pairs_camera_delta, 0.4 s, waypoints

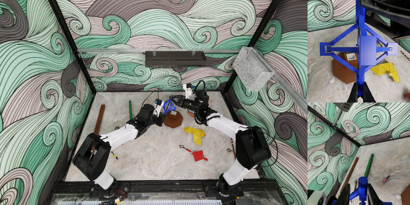R 111 -27 848, -79 -33 52, 49 16 86, 27. L 62 76 855, 65 -17 74, 75 30 -59, 10. Camera 876, 1 -65 -76

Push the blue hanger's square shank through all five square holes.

R: position x=+25 y=+9 z=-13 rotation rx=-0.4 ry=+0.5 rz=+0.2 | L: position x=-4 y=+15 z=-8 rotation rx=+0.0 ry=-3.9 rz=+4.6 grip=-10
